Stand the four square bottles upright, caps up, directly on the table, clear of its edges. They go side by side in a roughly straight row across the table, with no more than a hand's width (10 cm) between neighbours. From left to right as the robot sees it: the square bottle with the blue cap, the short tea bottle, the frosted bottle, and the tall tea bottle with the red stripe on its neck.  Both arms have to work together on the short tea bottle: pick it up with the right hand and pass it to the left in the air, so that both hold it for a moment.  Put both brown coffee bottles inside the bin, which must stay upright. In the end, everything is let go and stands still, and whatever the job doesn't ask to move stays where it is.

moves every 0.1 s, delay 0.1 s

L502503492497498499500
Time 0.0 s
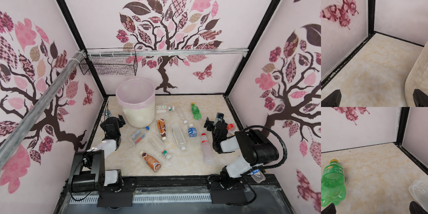C549 R595690383522524594597502477089 L416680381461534586590494544089

L503507484493495497500
L508507474490493496500
L511507467488491494500
L516508465486491494500
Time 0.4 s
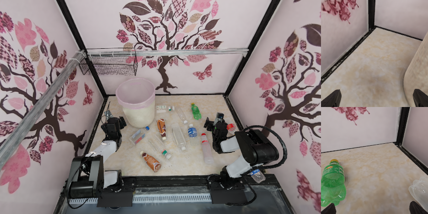C549 R595690383522524594597502477089 L419681377461540583589494545089

L517508465484490493500
L520507466484490493500
L520507465483489493500
L522508462483489494500
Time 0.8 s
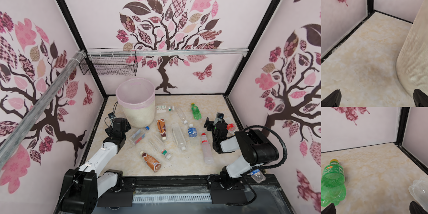C549 R595690383522525594597502477089 L429682368463553576588494547089

L522508461482488494500
L510506469487489497500
L509506469487488497500
L513507467486489498500
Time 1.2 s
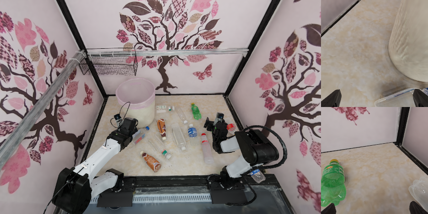C549 R595690383522525594597502477089 L439683360466567565585493552089

L514504472488491499500
L516502471487491499500
L515502468486489499500
L517501469486490499500
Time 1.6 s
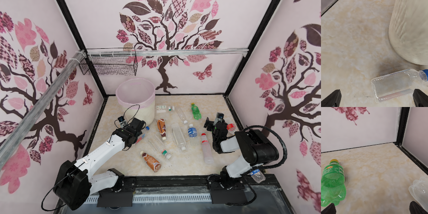C549 R595690383522525594597502477089 L448684354468576557584495554089

L519501466486490499500
L520502463485490499500
L524502461483491499500
L512502469487491500500
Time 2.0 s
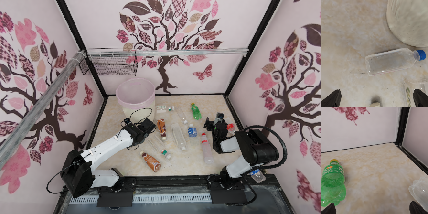C549 R595690383522525594597502477089 L459683347470583547582497557089

L510501468486491501500
L513500466485491502500
L522499464484492502500
L513500470487493503500
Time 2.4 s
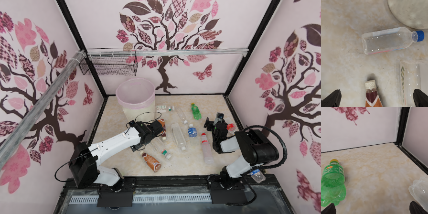C549 R595690383522525594597502477089 L469683340472589537579500561089

L510500467487492504500
L512498465486492504500
L520497463484492504500
L510498469487493505500
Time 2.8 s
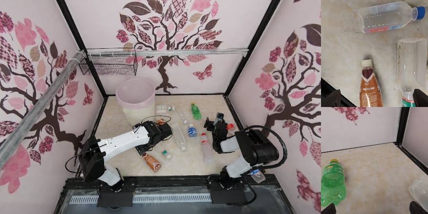C549 R595690383522525594597502477089 L479683333474593527578504563089

L508498469487492506500
L509498466486492507500
L517497464486493507500
L519499462485493507500
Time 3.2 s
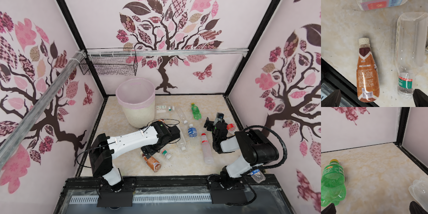C549 R595690383522525594597502477089 L488683326476595517576508565089

L515500463485493507500
L506499469488493508500
L502501472489493509500
L499503474490494509500
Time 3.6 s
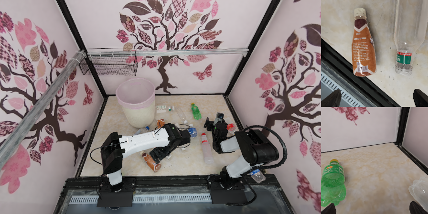C549 R595690383522525594597502477089 L499684318478597507574512566089

L497503477491495509500
L492506481493496510500
L488507486494496510500
L486509489495497510500
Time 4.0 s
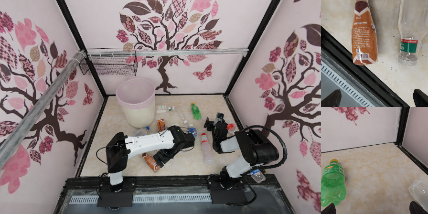C549 R595690383522525594597502477089 L503685314477597501573516567089

L486508490496497509500
L484509491497498509500
L481511491497498510500
L479511492497498510500
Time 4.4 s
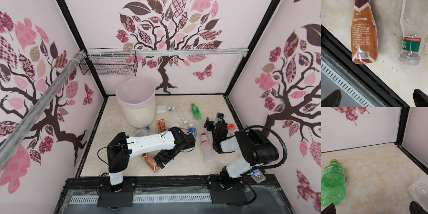C549 R595690383522525594597502477089 L503687313477597500572517567089

L480509493497498510500
L482505493497498509500
L483502494497498508500
L483502494497498509500
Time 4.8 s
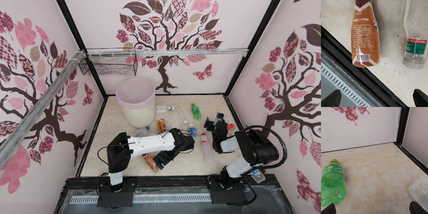C549 R595690383522525594597502477089 L502690312476597500572518567089

L482501493497498509500
L482501493497499509500
L482501493497499509500
L485500494498499508500
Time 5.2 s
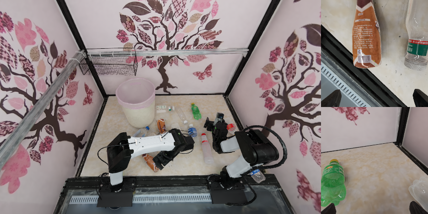C549 R595690383522525594597502477089 L501690312474597499571520567089

L489499496498499506500
L493499498499499504500
L497500499
hold
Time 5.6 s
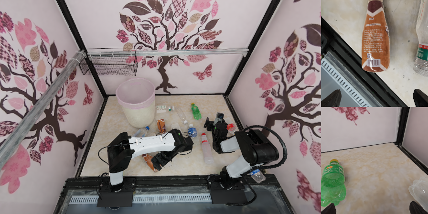C549 R595690383522525594597502477089 L498690311469595497569525568089

hold
hold
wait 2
L499511502501501498500
L497522504501502498500
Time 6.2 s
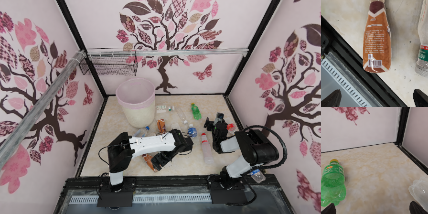C549 R595690383522525594597502477089 L498690311468595497569526568089

L493533503501502497500
L495534504502502495500
L501525506502502494500
L505520507503502492500
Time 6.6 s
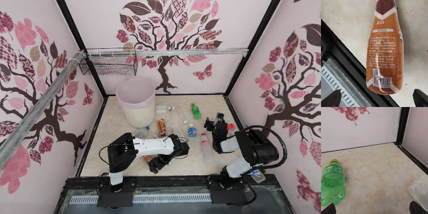C549 R595690383522525594597502477089 L491702309463593495567531567089

L507517507503502492500
L503516505503502494500
L504513506502502494500
L504511506502502494500
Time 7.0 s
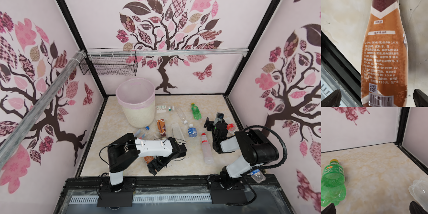C549 R595690383522525594597502477089 L491707309465593495568529567089

L504510506502502495500
L504508505502502496500
L504508505502502496500
L502508505502502497500
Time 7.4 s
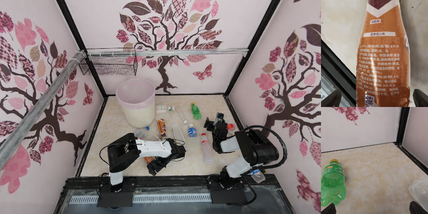C549 R595690383522525594597502477089 L491710309466594496568528567089

L500509504501502497500
L501507504501502497500
L502505505502502497500
L504503505502502497500
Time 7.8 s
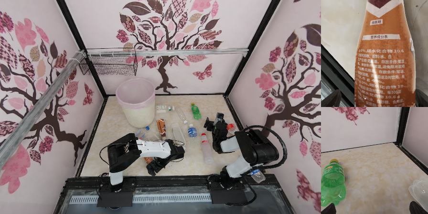C549 R595690383522525594597502477089 L490712309466594496569528567089

L504502505502502497495
L504501505501502498495
L503501505501502498490
L502501504501501498490
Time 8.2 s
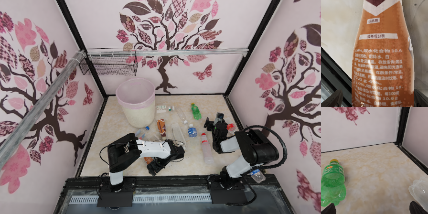C549 R595690383522525594597502477089 L490712309467594496569527567083

L502500504501501499490
L501500503501501499490
L501499502501501500490
L500499502501500500490
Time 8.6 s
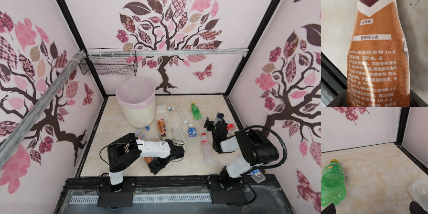C549 R595690383522525594597502477089 L491713310468595497570526566066

L500499501501500500490
L500499500501500500490
L500499500500500500490
L500499500500500500490
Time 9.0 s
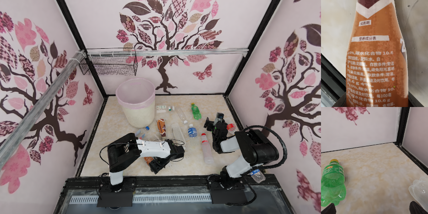C549 R595690383522525594597502477089 L491713310468595497570525566059

L500499500500500500495
L500499500500500500495
L500499500500500500495
L500499500500500500505
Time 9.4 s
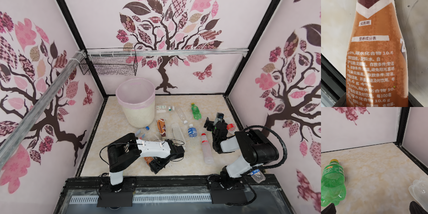C549 R595690383522525594597502477089 L491713310468595497570525566058

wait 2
L498486499
L496473498499500502500
L495455502501500501500
L495443506503500500500
L488437514507498498500
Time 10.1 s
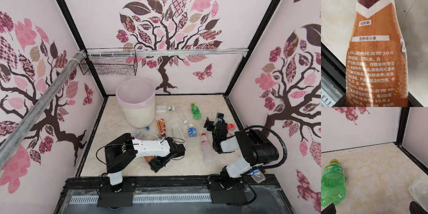C549 R595690383522525594597502477089 L491705311470595498571524567058

L481435521510496498500
L476436528513494496500
L475438531515494495500
L475440533516494494500
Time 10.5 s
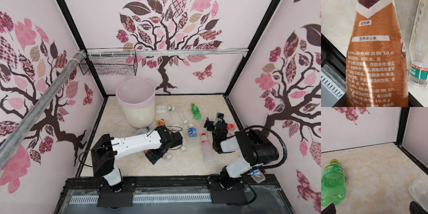C549 R595690383522525594597502477089 L488682320479597510567507574058

L477441534517494493500
L479442536517494492500
L480442537518494491500
L481443538518494491500
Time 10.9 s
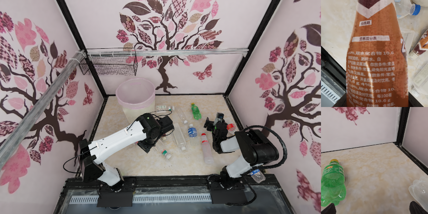C549 R595690383522525594597502477089 L481663331488596525559487579059

L483442539518494490500
L485443541518494489500
L487443542518495489500
L491444544518495488500
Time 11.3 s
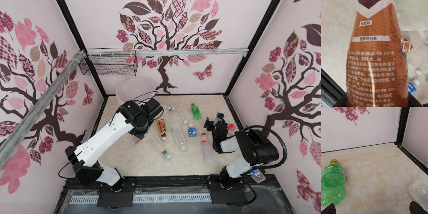C549 R595690383522525594597502477089 L475648342495592538550469581059

L494445548517495487500
L500452556516496485500
L505458561515497484500
L511468560513500483500
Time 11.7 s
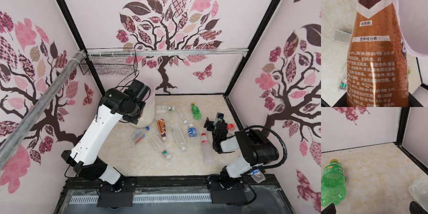C549 R595690383522525594597502477089 L468630357501585553534450579059

L516472558513502482500
L518475556513503482500
L518479543511504486500
L518479545512503486500
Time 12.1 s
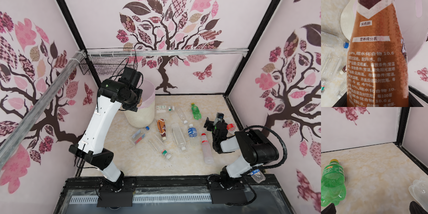C549 R595690383522525594597502477089 L468626370508582557526443578059

L516479548513502485500
L514478556514501483500
L513479561514501483500
L514480561514501483500
